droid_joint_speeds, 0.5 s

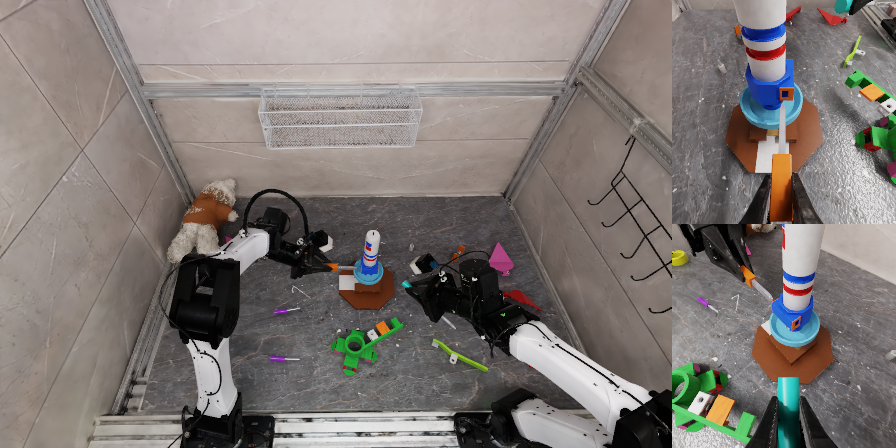R joints 23 62 33 -6 -21 -14, 282 -125 162, 57 62 -54, 74 -67 0, 15. L joints -11 114 80 -40 58 72, 374 87 125, -3 -86 -50, -100 3 0, 13. Camera -122 67 897, 64 -1 -77, -1 -100 0

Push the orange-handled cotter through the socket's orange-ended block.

[0.00, 0.00, 0.00, 0.00, 0.00, 0.00, 1.00, -0.03, 0.02, -0.07, 0.17, 0.10, -0.10, 1.00]
